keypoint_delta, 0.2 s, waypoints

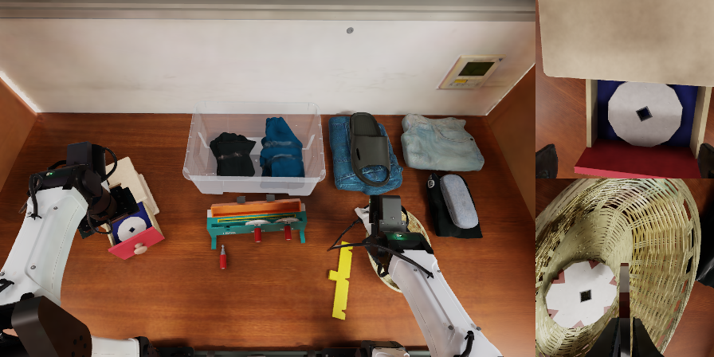R 323 718 213, 49 82 29, 74 -57 37, 6. L -366 669 250, -21 97 11, 82 11 56, 81. Camera 820, 1 88 47, 100 -1 0

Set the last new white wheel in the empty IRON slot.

R502514497482518479526484501 L486520511551494482536517487
